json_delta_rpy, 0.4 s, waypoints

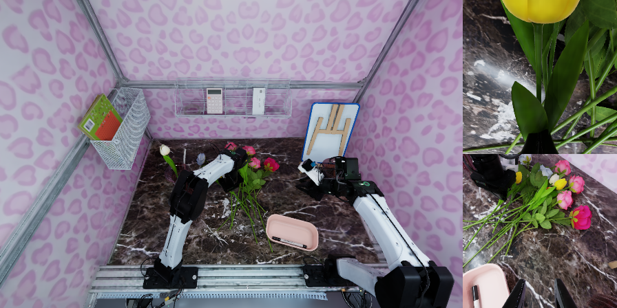R 289 -207 213, 48 58 -65, 76 -64 -1, 28. L 356 72 50, -2 1 -100, 50 -87 -2, 2. Camera -103 68 885, 63 0 -77, -1 -100 -1

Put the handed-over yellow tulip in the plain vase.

{"right": {"position": {"x": -0.3, "y": -0.2, "z": -0.5}, "rotation": {"roll": 0.1, "pitch": 0.1, "yaw": 0.0}}, "left": {"position": {"x": -1.8, "y": 2.9, "z": 15.6}, "rotation": {"roll": 0.1, "pitch": -1.4, "yaw": 0.2}, "grip": 0.00}}
